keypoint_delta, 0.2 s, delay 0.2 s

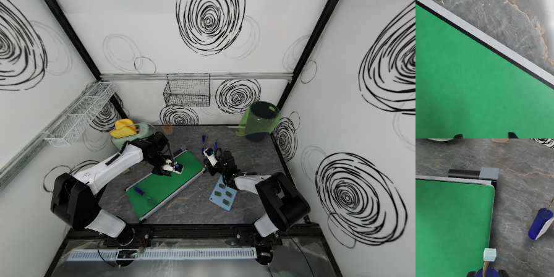R -9 690 405, -68 43 59, 66 2 75, 19. L -198 665 326, 32 95 -1, -29 9 -95, 35. Camera 801, 0 77 64, 100 0 0

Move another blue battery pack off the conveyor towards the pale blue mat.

R553510507478490454442489433 L533516529563471486556470497
